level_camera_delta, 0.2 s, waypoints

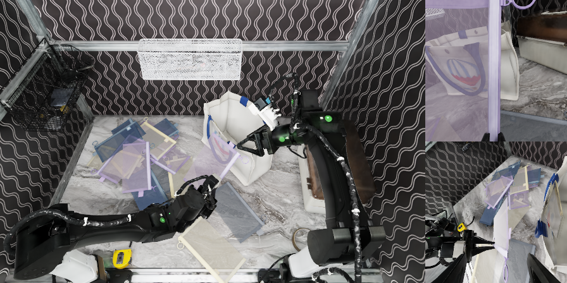R 101 537 435, -81 54 25, 51 41 75, 70. L 3 717 379, 52 39 77, 76 20 -61, 10. Camera 885, 0 78 63, 100 0 0

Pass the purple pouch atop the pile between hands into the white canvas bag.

R499495495500498502501 L512476497510499490490
